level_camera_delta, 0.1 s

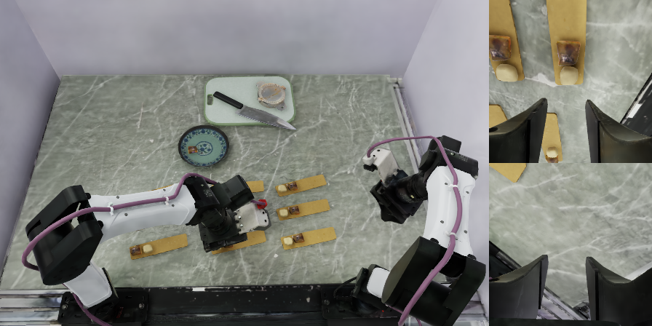R 366 826 377, -30 92 24, 65 1 76, 40. L -49 897 326, 22 97 7, 23 2 -97, 41. Camera 955, 2 85 52, 100 -3 0

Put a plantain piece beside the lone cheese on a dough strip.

R500500500500500500499 L450477497498504500499
